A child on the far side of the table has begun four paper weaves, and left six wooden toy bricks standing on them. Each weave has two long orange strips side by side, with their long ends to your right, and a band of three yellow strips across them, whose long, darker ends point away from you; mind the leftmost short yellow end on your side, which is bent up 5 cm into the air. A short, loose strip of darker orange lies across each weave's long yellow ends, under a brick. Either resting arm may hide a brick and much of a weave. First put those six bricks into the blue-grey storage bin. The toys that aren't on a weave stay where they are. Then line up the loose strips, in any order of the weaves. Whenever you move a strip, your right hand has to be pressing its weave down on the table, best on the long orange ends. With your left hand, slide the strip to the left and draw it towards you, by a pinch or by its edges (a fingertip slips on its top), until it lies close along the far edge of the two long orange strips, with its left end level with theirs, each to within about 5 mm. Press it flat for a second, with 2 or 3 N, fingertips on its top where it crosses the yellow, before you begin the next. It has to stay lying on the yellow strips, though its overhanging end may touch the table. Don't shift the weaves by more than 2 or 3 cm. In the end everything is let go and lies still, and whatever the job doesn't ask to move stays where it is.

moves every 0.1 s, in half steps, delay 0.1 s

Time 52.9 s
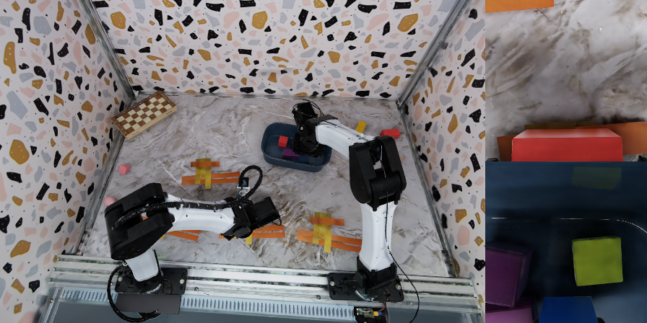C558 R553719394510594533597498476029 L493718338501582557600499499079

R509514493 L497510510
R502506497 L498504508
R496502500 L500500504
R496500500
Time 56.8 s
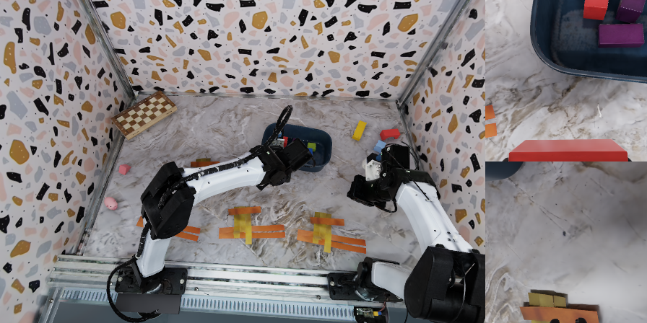C558 R579702339473590534591535477005 L518694366506579560599503487059

R507496437507486520500 L540488531498510496490
R501496436507480520496 L536490530497510498490
R500498428508478521500 L540490531497510498490
R509500417509482524500 L548486540498512496490
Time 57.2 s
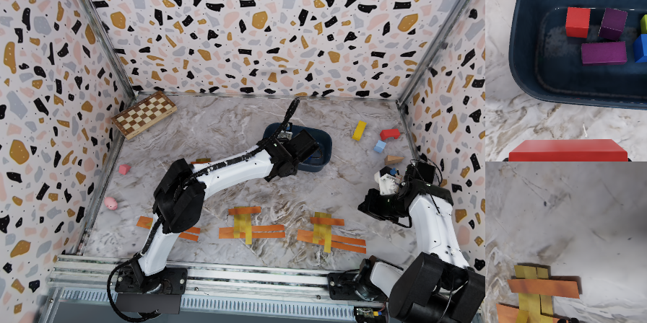C558 R585704330466587534587543477000 L524693372508579561599503484059

R497496433509482519500 L537490531496510495490
R487492444509478519500 L528492523495510497490
R483494450509478519500 L527490518495508497490
R488496453508484518500 L528490519497508498490
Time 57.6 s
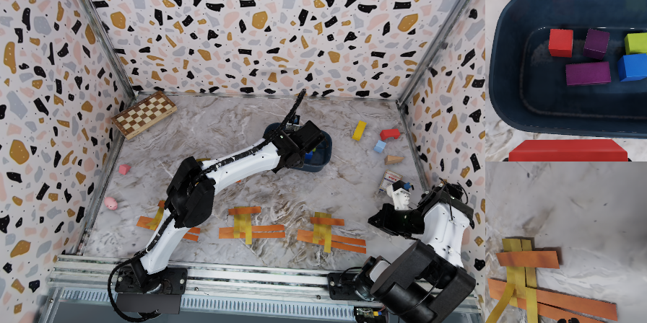C558 R589705320459584535584550479000 L529692378510579561598502481059

R486494461509484517500 L526492515497508498490
R482492468508484514500 L521496512495506497490
R481490473508488514500 L516494509495506497490
R482490475507490511500 L516494509496506495490
